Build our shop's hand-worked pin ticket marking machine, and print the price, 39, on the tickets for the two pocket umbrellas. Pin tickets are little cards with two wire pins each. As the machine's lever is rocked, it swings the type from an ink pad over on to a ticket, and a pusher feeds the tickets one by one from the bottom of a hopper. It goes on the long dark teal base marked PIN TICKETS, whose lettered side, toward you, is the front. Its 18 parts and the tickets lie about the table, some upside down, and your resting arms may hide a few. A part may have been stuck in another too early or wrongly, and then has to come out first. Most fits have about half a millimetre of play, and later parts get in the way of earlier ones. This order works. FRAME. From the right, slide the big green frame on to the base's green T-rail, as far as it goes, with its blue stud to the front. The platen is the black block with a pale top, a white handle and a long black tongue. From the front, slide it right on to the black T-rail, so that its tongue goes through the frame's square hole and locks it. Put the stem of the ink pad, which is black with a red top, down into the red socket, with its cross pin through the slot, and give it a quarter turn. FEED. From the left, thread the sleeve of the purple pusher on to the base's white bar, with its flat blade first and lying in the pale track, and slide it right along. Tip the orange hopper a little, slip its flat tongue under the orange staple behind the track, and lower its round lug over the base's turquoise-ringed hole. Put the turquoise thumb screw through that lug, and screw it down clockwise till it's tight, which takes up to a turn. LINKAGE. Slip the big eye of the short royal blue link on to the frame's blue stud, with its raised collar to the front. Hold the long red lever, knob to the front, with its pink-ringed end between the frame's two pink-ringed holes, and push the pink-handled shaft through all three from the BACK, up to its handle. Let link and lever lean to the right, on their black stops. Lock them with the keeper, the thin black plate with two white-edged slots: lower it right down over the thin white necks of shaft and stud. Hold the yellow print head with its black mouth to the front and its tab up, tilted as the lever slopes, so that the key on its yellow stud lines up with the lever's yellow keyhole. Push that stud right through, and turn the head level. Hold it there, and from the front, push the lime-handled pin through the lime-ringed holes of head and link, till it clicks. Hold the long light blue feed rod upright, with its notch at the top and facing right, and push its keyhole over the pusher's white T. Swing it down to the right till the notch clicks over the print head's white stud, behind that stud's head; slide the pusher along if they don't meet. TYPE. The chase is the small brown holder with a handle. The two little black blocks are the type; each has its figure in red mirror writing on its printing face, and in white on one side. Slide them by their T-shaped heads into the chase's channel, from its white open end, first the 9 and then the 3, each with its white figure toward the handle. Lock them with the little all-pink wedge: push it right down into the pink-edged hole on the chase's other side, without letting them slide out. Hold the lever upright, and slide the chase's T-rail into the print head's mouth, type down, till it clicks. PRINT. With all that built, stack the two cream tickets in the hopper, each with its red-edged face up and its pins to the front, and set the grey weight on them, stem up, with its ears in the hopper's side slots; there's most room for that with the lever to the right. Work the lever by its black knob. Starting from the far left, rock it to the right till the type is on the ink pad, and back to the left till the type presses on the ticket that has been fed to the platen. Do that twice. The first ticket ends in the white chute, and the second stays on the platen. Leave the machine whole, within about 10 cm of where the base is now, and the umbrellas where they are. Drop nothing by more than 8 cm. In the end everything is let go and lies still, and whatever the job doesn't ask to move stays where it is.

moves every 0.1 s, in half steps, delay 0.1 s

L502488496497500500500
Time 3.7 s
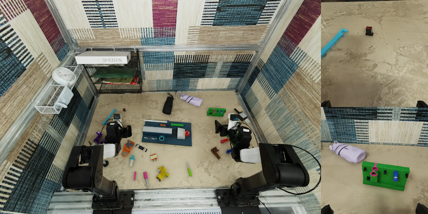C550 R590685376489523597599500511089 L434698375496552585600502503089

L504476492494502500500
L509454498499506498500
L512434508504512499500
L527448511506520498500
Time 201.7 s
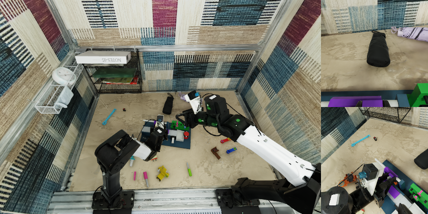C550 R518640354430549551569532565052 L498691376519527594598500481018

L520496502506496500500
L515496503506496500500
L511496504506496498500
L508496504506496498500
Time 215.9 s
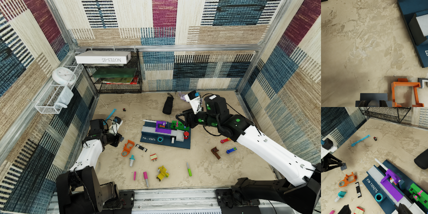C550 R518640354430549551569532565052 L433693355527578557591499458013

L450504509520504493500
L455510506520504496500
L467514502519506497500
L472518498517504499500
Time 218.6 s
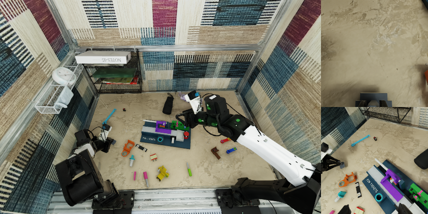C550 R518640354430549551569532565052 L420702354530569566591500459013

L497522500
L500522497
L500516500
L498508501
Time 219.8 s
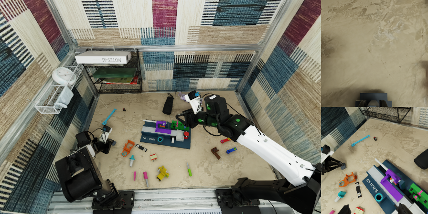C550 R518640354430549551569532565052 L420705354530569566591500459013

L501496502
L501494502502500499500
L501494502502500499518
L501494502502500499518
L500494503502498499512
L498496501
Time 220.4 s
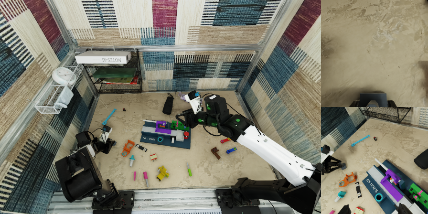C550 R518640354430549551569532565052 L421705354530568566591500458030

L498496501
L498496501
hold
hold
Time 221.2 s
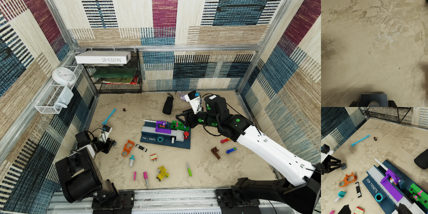C550 R518640354430549551569532565052 L420704354530568567591500459030

hold
R497506505504492505500 L501486486497502497500
R493510514506484510500 L504472473495502494500
R504536526508478512500 L501458467492500494500
R509556532508474512500 L500454472490500495500
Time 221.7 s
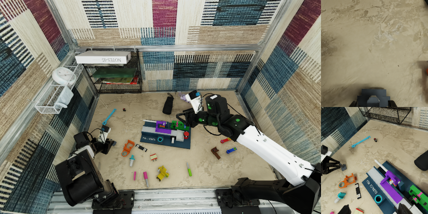C550 R520642356427547550567533566052 L419701352529568567592498461030

R505550525508476509500 L502466477489500496500
R509548516509474511500 L514478480483502496500
R516542513512474514500 L527484480476502497500
R523548512512474514500 L530482483472502498500
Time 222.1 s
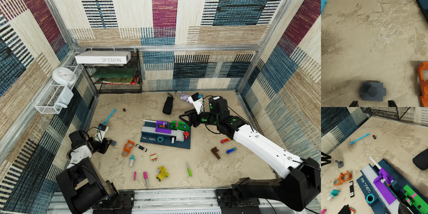C550 R524652361422544545561536571052 L419695350530570565593495463030

R535556510510476512500 L534474484471500503500
R535556502512476514500 L535472483468498506500
R539554496513476515500 L537472479465496508500
R522532492512478514500 L523482481471496506500
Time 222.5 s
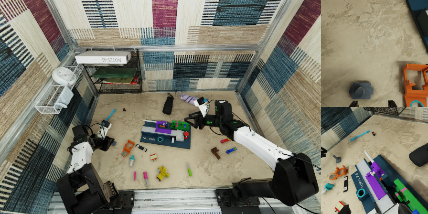C550 R533664364418539542556538574052 L426689350530576557592494460030

R524530488512478514500 L529494475469496510517
R533532483512480514500 L539502469466496516517
R534538479510482512500 L542500472467498517509
R535542476506486510500 L538510471471498522516
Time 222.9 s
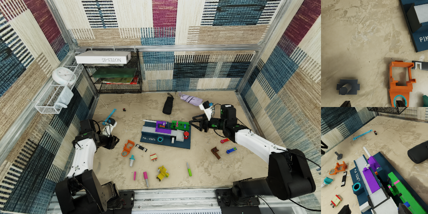C550 R541670364415534539551539577052 L434688348528584547591493459047

R523530475506486510500 L527524470474496522516
R519522476508486509500 L521532466474496522508
R512516480506486508500 L517538467477496519506
R507512484505490506500 L508540467480496517506
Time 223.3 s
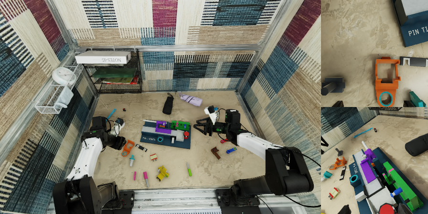C550 R545675362413530538548540578052 L439689345522589540591497458064

R501510483502490506500 L504538468482496515500
R500510484501492504500 L502530475485498513500
R501510486500492503500 L502524480489498512500
R500512487498492501500 L499520483491498511500
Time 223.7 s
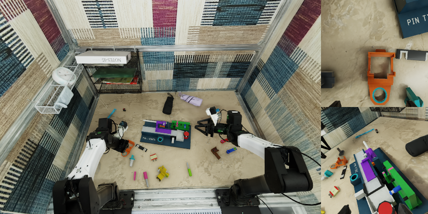C550 R546675362412528537546539580052 L441693343518592535591497459067

R498512486497494503500 L500520482491500511500
R497512487497494503500 L500518484491502511500
R497510487497494503500 L503520482491502511500
R497508487497494503500 L500518484492502509500
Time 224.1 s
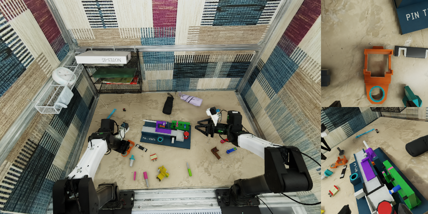C550 R546675361411528537546538580052 L442695341517593533591498458067

R497510487497494503500 L497516487492500509500
R497508490497496503500 L495512491495500510500
R499506493 L495510491496500508500
L495510491495500507500
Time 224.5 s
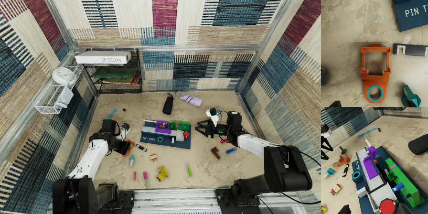C550 R546676360410527535544540580052 L443696340516593532591498458067

L494508492495500507500
L496506495497500505500
L498506494
L499504496
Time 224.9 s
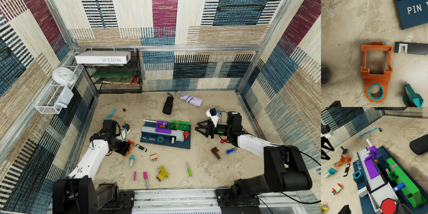C550 R546676360410527535543540581052 L442696340514594532591501458067

L499504496
L499504496
L502504496
L502504496
L502504496
hold
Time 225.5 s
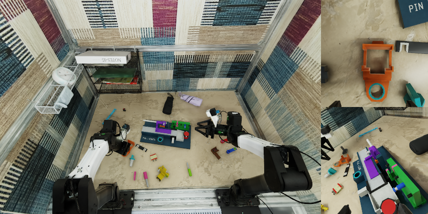C550 R546676360410527535543540581052 L442697340513594531591501458067

hold
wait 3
L506508516502500499500
L511516532504502499500
L515524540
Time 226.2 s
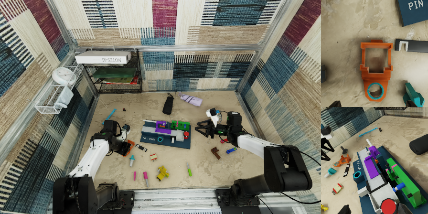C550 R546676360410527535543540581052 L443699340514595528591499458067

L516524544508502501500
L512524539510500499500
L508524535510500499500
L502516530510498499500
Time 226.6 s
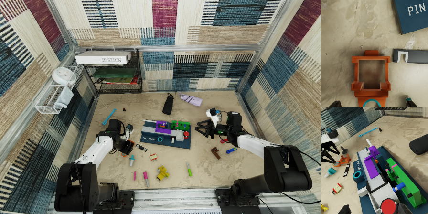C550 R546676360410527535543540581052 L445704343515595527590499457067

L501512526508500501500
L501510523508500501500
L501514520508500501500
L500516516506500500500
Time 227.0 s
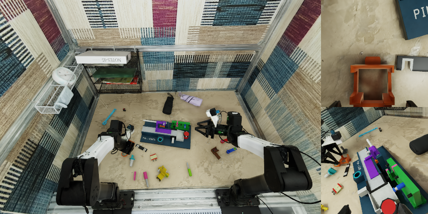C550 R546676360410527535543540581052 L446707344515595528590499457067

L500514516
L500512516
L500510513
L500504513
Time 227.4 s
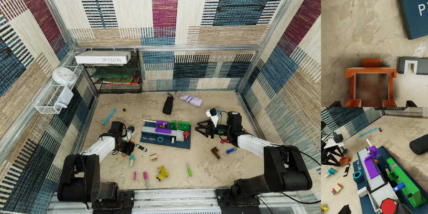C550 R546676360410527535543540581052 L446710344515595528590499457067

L499498514
L499496514
L499496514
L498496513504500502495
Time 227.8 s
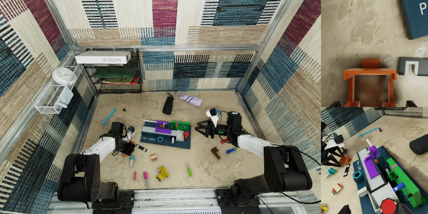C550 R546676360410527535543540581052 L446710345515595529590499456067

L498498510503500500495
L499498508501500502490
L499496508501500502490
L500496506501500502490
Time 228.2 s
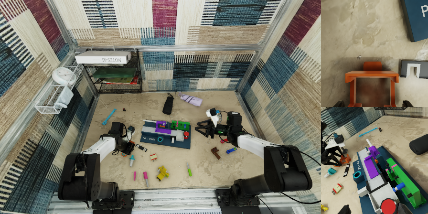C550 R546676360410527535543540581052 L446711345514595529590499457055

L500494506503500500491
L501494507503500500494
L501494507
L501494504
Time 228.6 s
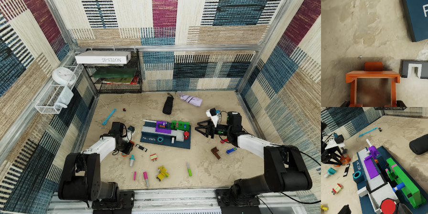C550 R546676360410527535543540581052 L446711345514595529590500457047

L501496504
hold
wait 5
L500498500500500500495
L500498500500500500495
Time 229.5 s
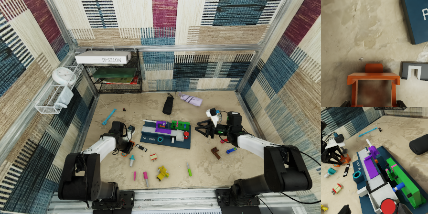C550 R546676360410527535543540581052 L446710346514594530590500457045

L500498500500500500490
L500498500500500500495
L499500498500500500495
L499500498500500500495
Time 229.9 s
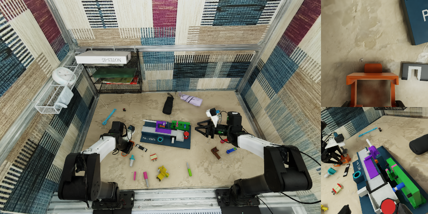C550 R546676360410527535543540581052 L446710346514594530590500457045

L499500498500500500505
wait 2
L499480493497498500500
L498462488494498500500
L502444496494494500500
L506440500493490501500
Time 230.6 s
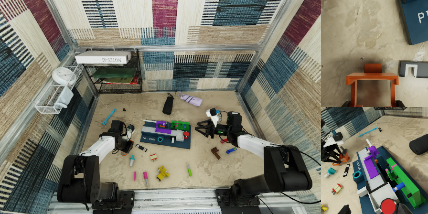C550 R546676360410527535543540581052 L446705347514594531590501457045

L519436510493484504500
L531432518493480504500
L546442527495478504500
L550458528497476503500
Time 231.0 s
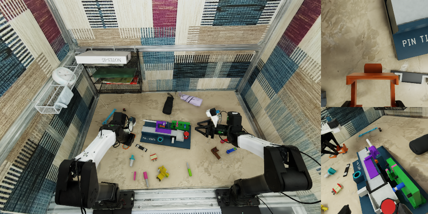C550 R546676360410527535543540581052 L452691353512593536593502462045

L553480526493476504500
L534496516491478505500
L541500520495478504500
L549500521500478503500
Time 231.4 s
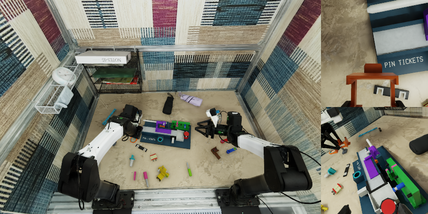C550 R546676360410527535543540581052 L461686358510593537595502469045

L567500527501480502500
L553502523501482502500
L551504523503482500500
L556508520504482499500
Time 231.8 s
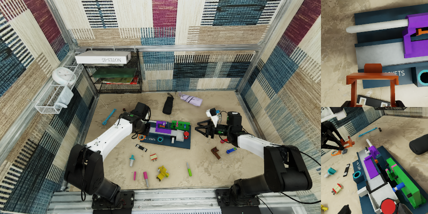C550 R546676360410527535543540581052 L472685361509592538597502474045

L572508526507482499500
L561508522507486499500
L561514522509486498500
L562520518510486497500
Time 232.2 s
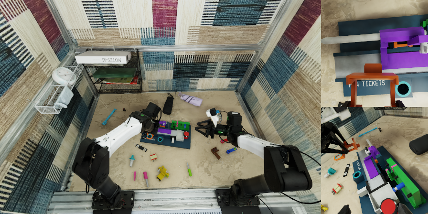C550 R546676360410527535543540581052 L484685362509591541597501477045

L562522518509486498500
L558532513507490496500
L544534515507490496500
L530532517507490499500
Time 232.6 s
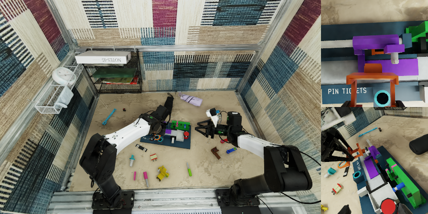C550 R546676360410527535543540581052 L493688362510589544598499480045

L519538513506492500500
L508542509503494503500
L502544506501496504500
L498546501500496506500
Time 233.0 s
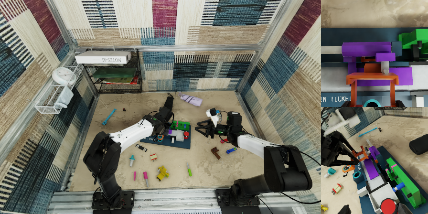C550 R546676360410527535543540581052 L496690363511588546598497482045

L498546501500498506500
L494544502498498507500
L493542504498496507500
L491544502498496507500
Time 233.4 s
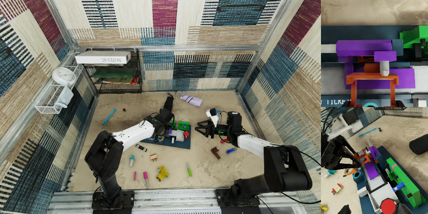C550 R546676360410527535543540581052 L497693363510589545598497482045

L490540501498498507500
L490536501498498507500
L491530502500498506500
L491528502500498506500
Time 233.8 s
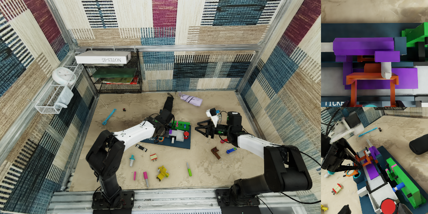C550 R546676360410527535543540581052 L497695363510589545598498483045

L491528502500498506500
L491528502500498506500
L491524502500498506500
L493516501
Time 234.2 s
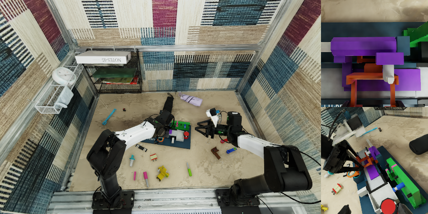C550 R546676360410527535543540581052 L496698363508589545599499483045

L496506501
hold
hold
hold
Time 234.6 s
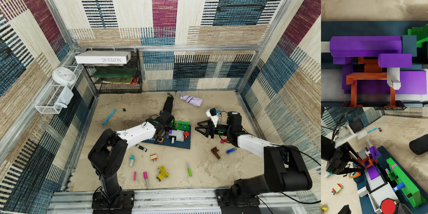C550 R546676360410527535543540581052 L496698364507589545599500484045

hold
L497504497
L497506497496500501500
L497506497
L499504496
L502500496
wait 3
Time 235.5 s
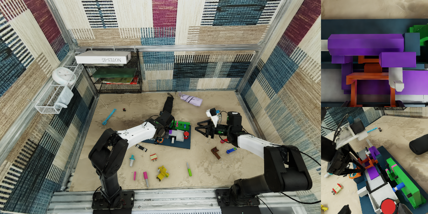C550 R546676360410527535543540581052 L496699363507589544599501484045

hold
hold
L503496500
L504496502
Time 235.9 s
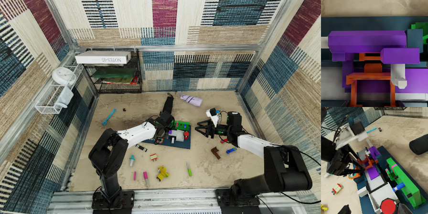C550 R546676360410527535543540581052 L495699363507590544599501483045

L504496502
L504496502
L501498502
hold
hold
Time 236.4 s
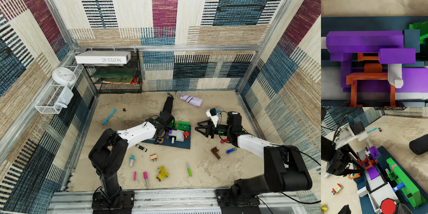C550 R546676360410527535543540581052 L496699363507590543599500483045

hold
L500498503502500499507
L500498503
L500498506
L500498506
L499498508
L500498513
L500500516
L501500517
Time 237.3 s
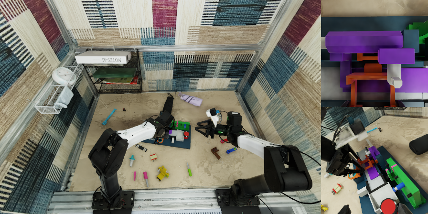C550 R546676360410527535543540581052 L496699363508590543599500483045

L500502516
L500502516
L502500514
L502500512
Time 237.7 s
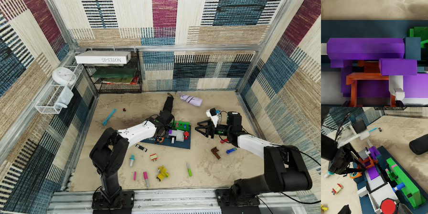C550 R546676360410527535543540581052 L496699365507590543599500484045

L501500510
L501500507
L501500507
L501500507
L501500507
L500500506
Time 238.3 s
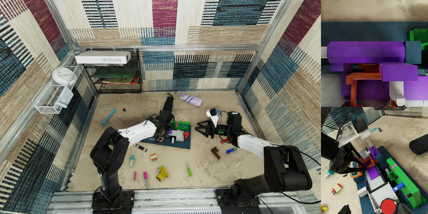C550 R546676360410527535543540581052 L496699365507590543599500484045

L501500504
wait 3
L501496504507498499500
L504496507513498497500
L501500504516498497500
